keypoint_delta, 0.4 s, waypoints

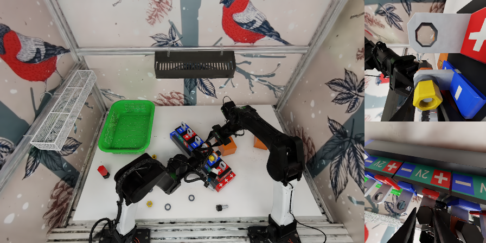R 129 747 480, -64 76 -13, 54 32 -78, 26. L 127 749 439, 80 2 61, -2 100 -1, 31. Camera 887, 0 77 64, 100 0 0

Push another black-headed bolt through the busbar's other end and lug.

R498500500514508480486492520 L499499501502514498502482498
